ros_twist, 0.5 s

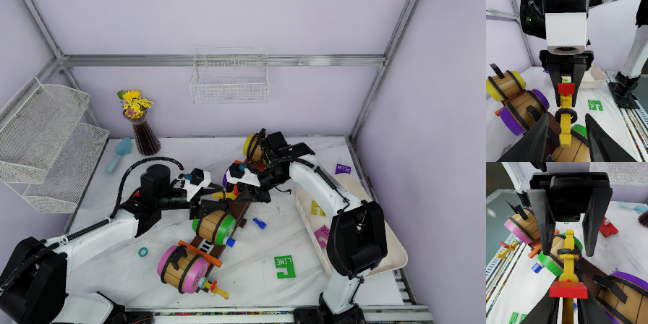R 294 -44 216, -14 79 -59, 99 16 -1, 19. L 283 5 231, 16 -96 -22, -99 -17 2, 52. Camera -126 -55 884, 64 -1 -77, -2 -100 0

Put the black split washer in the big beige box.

right_twist: {linear: {x: 0.000, y: 0.000, z: 0.000}, angular: {x: 0.00, y: 0.00, z: 0.00}}
right_gripper: {position: 0.000}
left_twist: {linear: {x: 0.000, y: 0.001, z: -0.001}, angular: {x: 0.00, y: 0.00, z: 0.00}}
left_gripper: {position: 0.052}
